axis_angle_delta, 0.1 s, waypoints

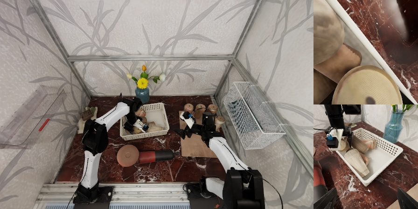R 319 -188 195, 53 76 -39, 82 -58 -2, 93. L 364 98 87, -9 -4 -99, -85 52 6, 72. Camera -91 -45 878, 64 -1 -76, -4 -100 -1

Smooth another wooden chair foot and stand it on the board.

right position: -0.1 0.1 -0.1; rotation: 0.62 0.18 0.77 0.3; gripper: 9.5
left position: -0.2 0.0 -0.6; rotation: -0.89 -0.26 0.37 0.6; gripper: 7.1
